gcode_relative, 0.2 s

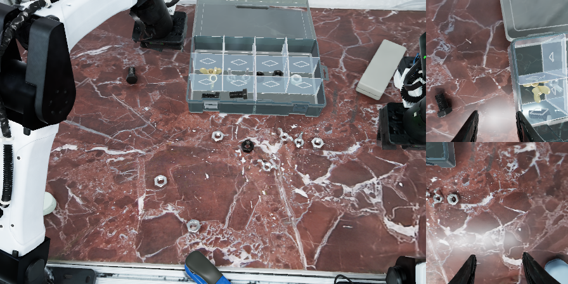R 247 -303 141, 28 -1 -96, 0 -100 1, 49. L 489 116 99, 31 -14 -94, -13 -99 11, 41. Camera -124 -5 708, 53 3 -85, 5 -100 0

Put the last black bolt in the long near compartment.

T1 G91 G1 X0.0 Y0.0 Z0.0 A0.0 B0.0 C0.0 S49.7
T2 G91 G1 X2.2 Y46.9 Z-19.7 A1.9 B3.3 C4.1 S41.7
